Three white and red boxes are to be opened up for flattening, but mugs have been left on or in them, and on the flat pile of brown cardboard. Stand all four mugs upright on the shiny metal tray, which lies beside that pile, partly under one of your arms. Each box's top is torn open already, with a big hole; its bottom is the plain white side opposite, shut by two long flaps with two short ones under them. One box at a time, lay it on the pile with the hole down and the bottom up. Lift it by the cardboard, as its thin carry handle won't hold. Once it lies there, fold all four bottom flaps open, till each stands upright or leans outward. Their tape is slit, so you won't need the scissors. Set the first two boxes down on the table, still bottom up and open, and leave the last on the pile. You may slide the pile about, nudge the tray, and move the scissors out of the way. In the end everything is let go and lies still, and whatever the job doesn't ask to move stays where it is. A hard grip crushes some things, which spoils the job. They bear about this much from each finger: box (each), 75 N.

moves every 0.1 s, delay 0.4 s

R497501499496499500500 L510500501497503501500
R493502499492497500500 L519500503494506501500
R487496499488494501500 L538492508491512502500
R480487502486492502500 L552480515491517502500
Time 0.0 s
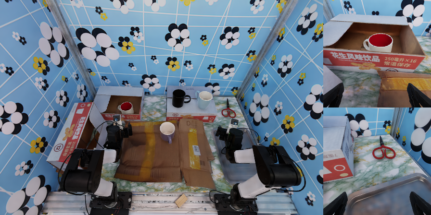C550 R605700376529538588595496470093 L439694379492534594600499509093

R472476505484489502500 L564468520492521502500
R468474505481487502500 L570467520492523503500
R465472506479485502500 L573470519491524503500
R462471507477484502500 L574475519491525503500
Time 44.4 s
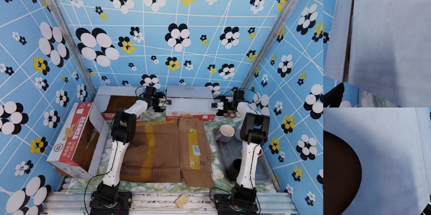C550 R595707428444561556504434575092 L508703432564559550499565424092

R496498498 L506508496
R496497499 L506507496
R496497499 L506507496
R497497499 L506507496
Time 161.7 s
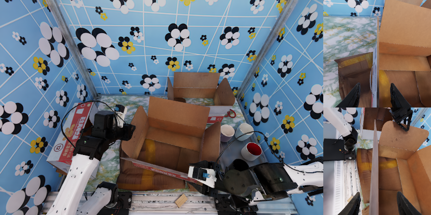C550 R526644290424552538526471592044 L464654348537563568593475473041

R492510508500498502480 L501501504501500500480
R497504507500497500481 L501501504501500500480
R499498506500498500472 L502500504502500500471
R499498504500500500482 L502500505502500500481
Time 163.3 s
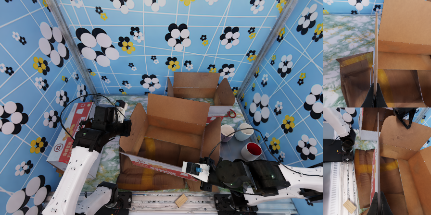C550 R522644294424553537525471592001 L464650349535567566594475475002

R503496503 L501488501503500498499
R503498503 L502490501503500498499
R502500503 L502493501
R502502503 L501496501
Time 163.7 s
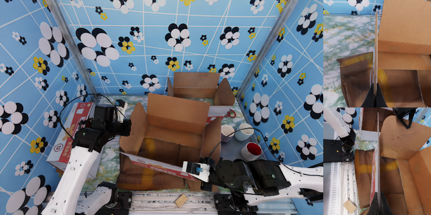C550 R522643294424553537525471592001 L464649349535567566594475475002

R501502503 L501496501
R501502502 L501496501
R501502502 L501496501
R502501502 L500497501
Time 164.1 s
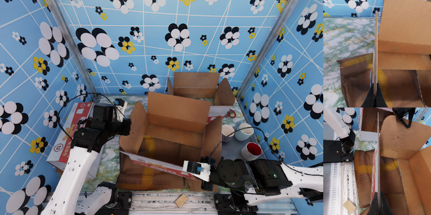C550 R522642294424552538525470592001 L464647349536565567593475474002

R501501502 L500498501
L500498500
hold
hold
hold
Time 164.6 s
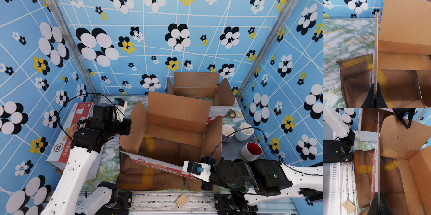C550 R522642294424552538525470592001 L464647349536565567593475474002

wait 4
R490499501500497501499 L491501498499501500499
R479497501500494503499 L483502496498502500499
R461493505500490505499 L467502494498503501499
R447491506501487506499 L455503492498503503499
R438492508501485506499 L445504492498502504499
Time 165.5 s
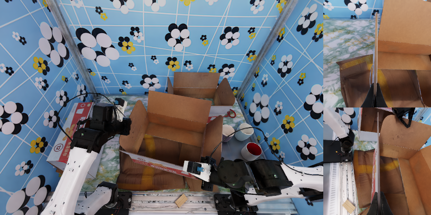C550 R522642295424552538526470592001 L464646349537564568593475473002

R437493509502485505499 L442505493497501504499
R440495513501484505499 L442507500496499503499
R443499517501484503499 L442507506495497501499
R452500525501484502499 L447506517495495500499
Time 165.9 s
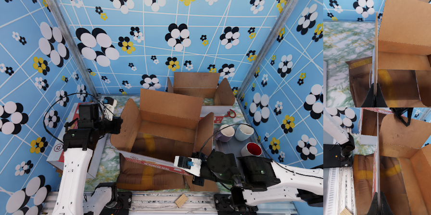C550 R510641299421551534522471593001 L449644350533562571594476478002

R458502530501484502499 L449505526496492500499
R468504538501484501499 L458505537496491500499
R474506544501485500499 L463505545497490500499
R482506549501486500499 L472505552497490499499
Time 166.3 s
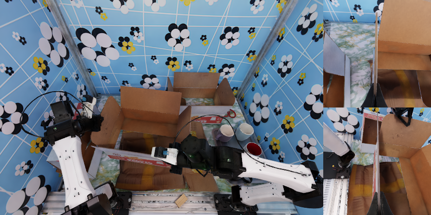C550 R492642308417549527515472595001 L427643354524564573597479487002

R488508552500487499499 L479506557496491499499
R495509554500489499499 L486507560495491499499
R498510554499490498499 L490509560495492499499
R500512554499490498499 L492511558494492499499
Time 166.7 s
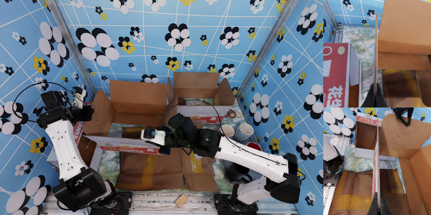C550 R484642327415548522508472596001 L415643368519565574598479493002

R500514554498490498499 L493513557494492499499
R499517555498491497499 L494515557493493499499
R499519555498492497499 L493518556493494499499
R496524552497493497499 L492524552492495499499
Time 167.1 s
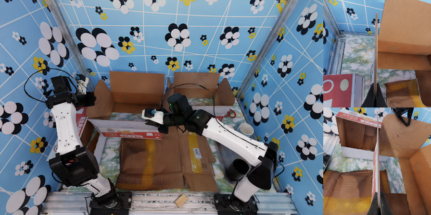C550 R484642350414548519506472596001 L414643389517565574598479496002

R495529548496494496499 L492530548490496499499
R493530537496495496499 L493532536490497499499
R493529528496496497499 L493532526491498499499
R494527517497496498499 L494529516493498499499
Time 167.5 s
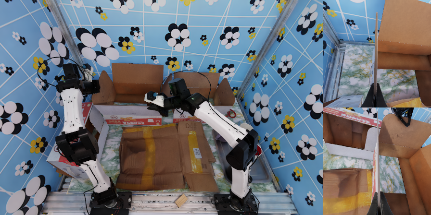C550 R484643373414547518505471596001 L413644411516565575598479498002

R493524514499497499499 L494523515497498501499
R492525512502497500499 L494524514499498502499
R491526512504497502499 L493526516501498502499
R492534509504497502499 L492534514501498502499
